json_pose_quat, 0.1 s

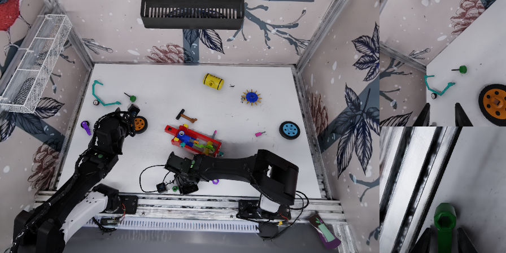R 75 30 18, -12 29 -95, 92 38 0, 32. L 319 270 192, 94 12 -31, -14 -69 -70, 28. Camera -100 -22 908, 45 3 -89, 4 -100 -1
{"right": {"position": [0.075, 0.030, 0.018], "rotation": [0.131, -0.549, -0.821, -0.089], "gripper": 0.032}, "left": {"position": [0.319, 0.270, 0.192], "rotation": [0.272, -0.760, 0.281, -0.519], "gripper": 0.028}}

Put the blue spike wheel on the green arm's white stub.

{"right": {"position": [0.077, 0.027, 0.030], "rotation": [0.130, -0.551, -0.819, -0.090], "gripper": 0.033}, "left": {"rotation": [0.272, -0.760, 0.280, -0.520]}}
